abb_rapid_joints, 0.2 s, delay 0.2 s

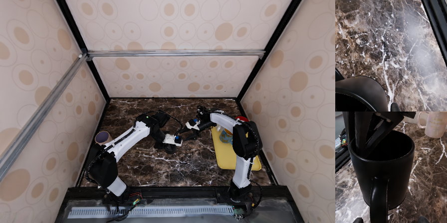R joints 19 114 84 -66 -70 -97, 286 -38 158, -35 88 -33, 93 37 0, 50. L joints -36 92 77 -65 33 71, 206 45 168, -19 -53 -82, -94 33 1, 12. Camera -123 69 885, 63 -1 -77, -1 -100 1
T_ROB_R: MoveAbsJ [19.2,114.5,84.5,-66.0,-70.1,-96.7], vmax, fine, tool0;
T_ROB_R: g_MoveTo 49.7;
T_ROB_L: MoveAbsJ [-35.8,91.7,77.3,-65.2,33.1,70.5], vmax, fine, tool0;
T_ROB_L: g_MoveTo 12.1;

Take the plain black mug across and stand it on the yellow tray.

T_ROB_R: MoveAbsJ [25.8,109.2,74.3,-42.3,-68.8,-76.8], vmax, fine, tool0;
T_ROB_R: g_MoveTo 49.9;
T_ROB_L: MoveAbsJ [-35.7,91.6,76.9,-64.9,32.8,70.3], vmax, fine, tool0;
T_ROB_L: g_MoveTo 0.0;
